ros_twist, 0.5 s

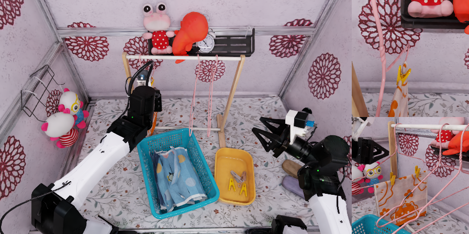R 249 -203 381, 64 76 8, 77 -64 0, 50. L 424 154 373, 97 0 -22, 0 -100 0, 45. Camera -130 61 886, 64 -1 -77, -2 -100 -1

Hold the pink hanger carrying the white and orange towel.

right_twist: {linear: {x: 0.000, y: 0.000, z: 0.000}, angular: {x: 0.00, y: 0.00, z: 0.00}}
right_gripper: {position: 0.050}
left_twist: {linear: {x: 0.091, y: 0.059, z: -0.037}, angular: {x: 0.01, y: 0.07, z: -0.22}}
left_gripper: {position: 0.040}
